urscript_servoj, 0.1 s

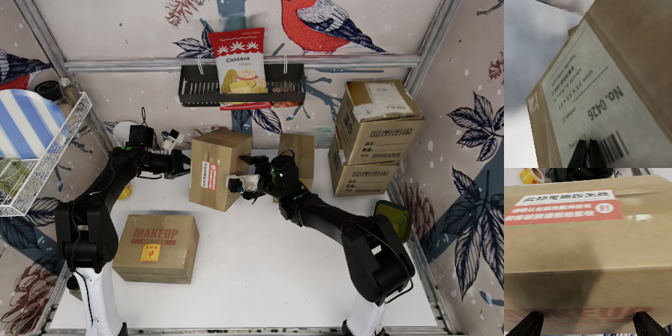R joints 26 101 64 22 -20 -67, 450 -22 235, 67 71 -24, 50 -19 85, 76. L joints -5 122 108 -42 57 -13, 492 123 212, 23 -86 -46, -30 -52 80, 0. Camera -116 -43 909, 65 -2 -76, -4 -100 -1
servoj([0.4597, 1.7581, 1.1253, 0.3805, -0.3500, -1.1649]) # right
rq_move(39) # right
servoj([-0.0838, 2.1276, 1.8818, -0.7316, 0.9890, -0.2312]) # left
rq_move(255) # left

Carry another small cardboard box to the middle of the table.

servoj([0.5029, 1.5114, 1.0192, 0.1412, -0.2916, -0.9575]) # right
rq_move(37) # right
servoj([-0.2246, 2.0020, 1.8358, -0.7528, 1.0635, -0.2491]) # left
